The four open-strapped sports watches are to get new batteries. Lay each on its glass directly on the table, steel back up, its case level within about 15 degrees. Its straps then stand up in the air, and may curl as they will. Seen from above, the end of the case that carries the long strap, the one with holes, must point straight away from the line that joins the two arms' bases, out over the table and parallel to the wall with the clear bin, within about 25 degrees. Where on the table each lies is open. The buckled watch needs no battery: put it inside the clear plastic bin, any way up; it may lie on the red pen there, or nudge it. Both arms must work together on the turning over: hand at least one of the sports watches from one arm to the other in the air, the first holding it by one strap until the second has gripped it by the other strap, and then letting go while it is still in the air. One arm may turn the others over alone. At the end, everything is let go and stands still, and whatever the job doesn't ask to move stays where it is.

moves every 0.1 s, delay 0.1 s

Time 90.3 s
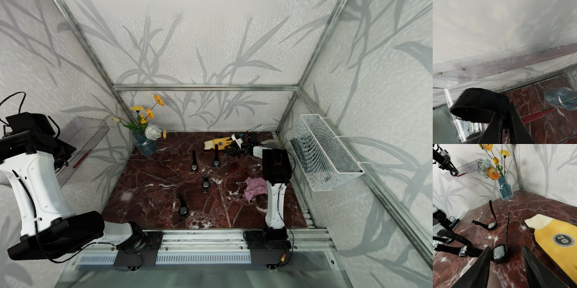C550 R513670381401509508510532594048 L347610320430568524527494596008

L490496507505498504493
L490496507505498503493
L491496507504498503493
L493497506503498502493
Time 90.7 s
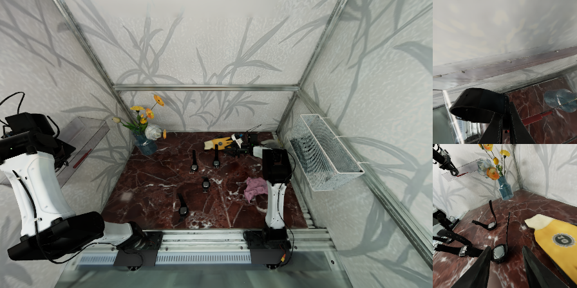C550 R513670381401509508510532594048 L345609320429566525526492596008

L495499504
L497500503
L498502501
L498502501
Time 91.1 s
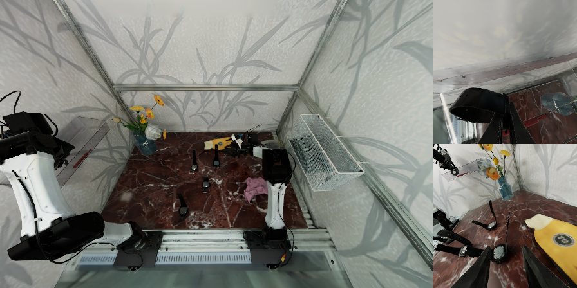C550 R513670381401509508510532594048 L344609322428564526526490596008

L498502500
hold
hold
L500498498
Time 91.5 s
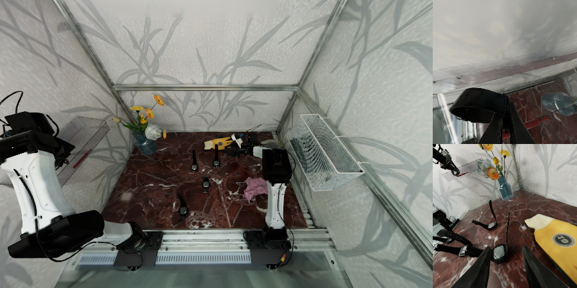C550 R513670381401509508510532594048 L344610322428565525525491596008

L500499498
hold
hold
hold
L501499499500500500524
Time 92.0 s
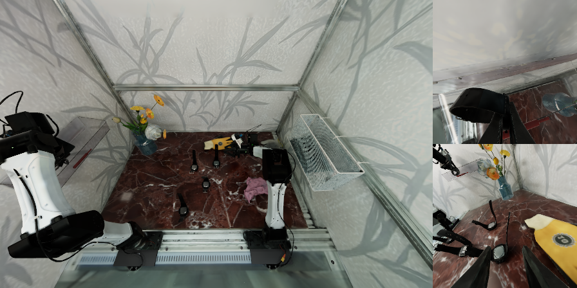C550 R513670381401509508510532594048 L344609322428565525525491596008

L501499499500500500524
L501499499500500500518
hold
hold
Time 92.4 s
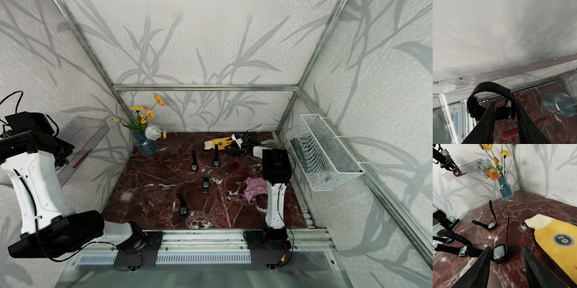C550 R513670381401509508510532594048 L344609322428565525525491596030

hold
L502484500501500503500
L503468500502500507500
L504452500504500511500
L506448500503501512500
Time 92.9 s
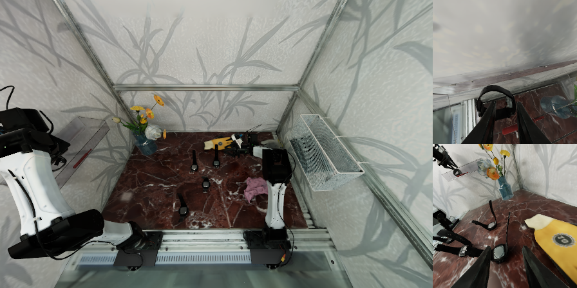C550 R513670381401509508510532594048 L343599321423558527524487596030

L505469501499501507500
L502491501496501503500
L501509502493501499500
L501513505493502498500
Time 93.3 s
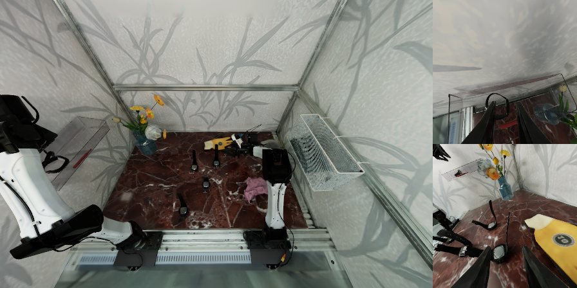C550 R513670381401509508510532594048 L344588320418550528524485596030

L501511506494502498500
L501510507495503499500
L501508506496502499500
L500504503
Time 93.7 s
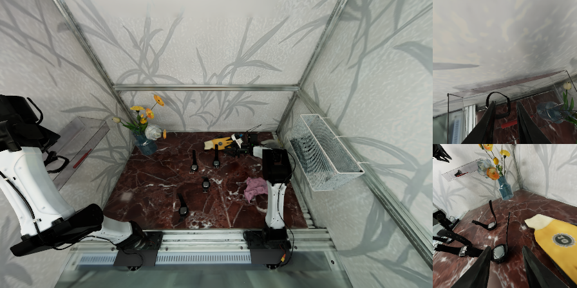C550 R513670381401509508510532594048 L344591321420553527525489596030

hold
hold
hold
hold
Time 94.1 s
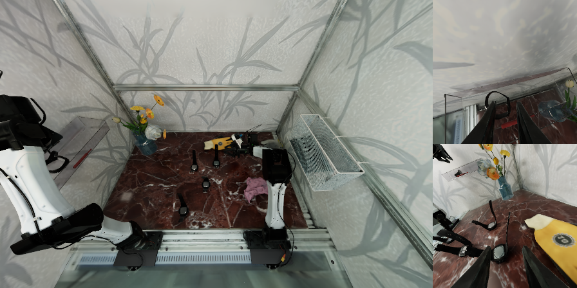C550 R513670381401509508510532594048 L344591321420553527526490596030

hold
hold
hold
hold
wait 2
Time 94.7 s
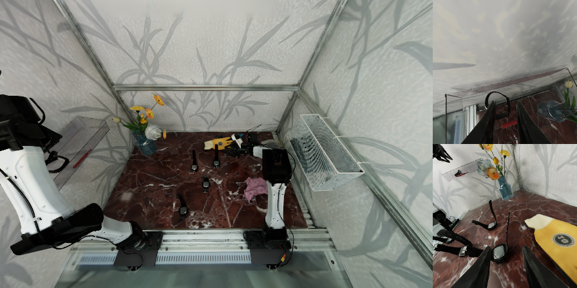C550 R513670381401509508510532594048 L344591321420553527526490596030

hold
hold
hold
hold
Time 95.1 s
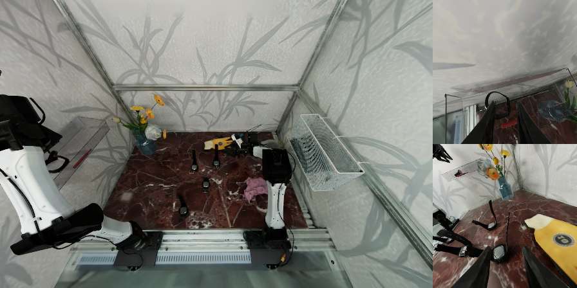C550 R513670381401509508510532594048 L344591321420553527526490596030

hold
hold
hold
hold
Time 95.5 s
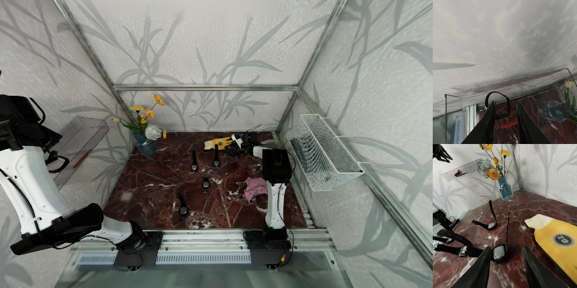C550 R513670381401509508510532594048 L344591321420553527526490596030

hold
hold
hold
hold
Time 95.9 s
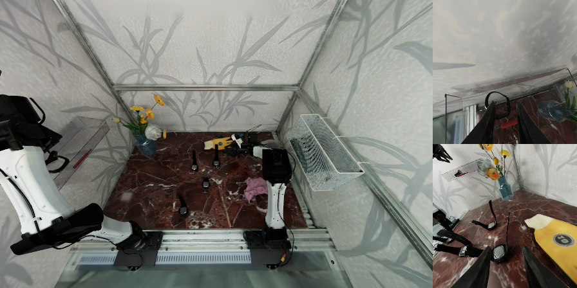C550 R513670381401509508510532594048 L344591321420553527526490596030

done
